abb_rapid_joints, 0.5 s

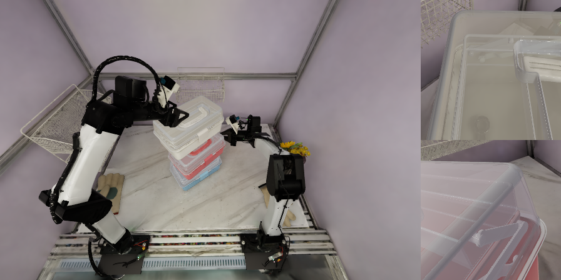R joints 1 113 83 -10 -73 -26, 456 -123 215, 19 96 -18, 95 -23 -21, 0. L joints -28 103 135 -62 17 9, 386 48 440, 60 -64 -47, -73 -69 1, 71. Camera -55 -61 801, 63 -1 -77, -1 -100 1
T_ROB_R: MoveAbsJ [1.5,112.8,83.5,-9.9,-72.7,-25.5], vmax, fine, tool0;
T_ROB_R: g_MoveTo 0.0;
T_ROB_L: MoveAbsJ [-28.3,102.8,135.1,-62.3,16.9,9.2], vmax, fine, tool0;
T_ROB_L: g_MoveTo 70.9;

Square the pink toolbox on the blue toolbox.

T_ROB_R: MoveAbsJ [4.5,107.5,77.3,-1.6,-69.7,-19.4], vmax, fine, tool0;
T_ROB_L: g_MoveTo 30.5;
